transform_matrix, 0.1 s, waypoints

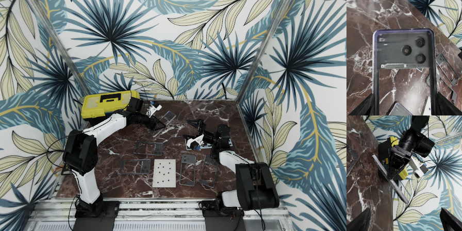R 327 -133 220, 44 90 -2, 32 -14 94, 93. L 405 7 160, 17 -79 -59, -76 -48 43, 82. Camera -110 -61 878, 62 -1 -78, -1 -100 0
right matrix: -0.840 0.320 0.439 0.327 0.417 -0.138 0.898 -0.133 0.348 0.937 -0.017 0.220; gripper: 0.093
left matrix: 0.623 -0.763 0.172 0.405 -0.374 -0.484 -0.791 0.007 0.687 0.428 -0.587 0.160; gripper: 0.082

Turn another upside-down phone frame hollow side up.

right matrix: -0.842 0.326 0.430 0.326 0.411 -0.130 0.902 -0.133 0.350 0.937 -0.024 0.221
left matrix: 0.375 -0.913 0.161 0.414 -0.602 -0.372 -0.706 0.004 0.705 0.168 -0.689 0.135; gripper: 0.072
